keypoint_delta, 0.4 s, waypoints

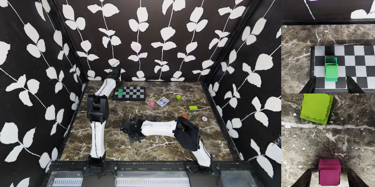R -15 864 326, -6 97 23, 95 -2 32, 60. L -164 762 711, 1 83 56, 100 -1 -1, 52. Camera 884, 1 77 64, 100 -2 0

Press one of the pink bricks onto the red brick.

R500501502504500502496500498 L500500500505499500496499500
